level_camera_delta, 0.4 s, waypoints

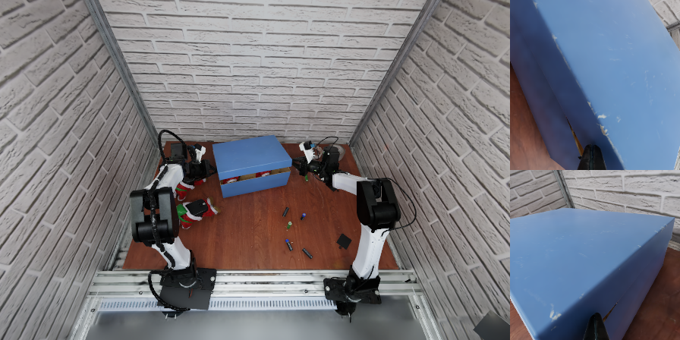R 203 740 625, -83 27 48, 55 25 80, 0. L -148 734 554, 65 60 47, 72 -68 -13, 0. Camera 886, 3 79 61, 100 -4 0

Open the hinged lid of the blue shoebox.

R491490495504499501500 L505494500503501502500
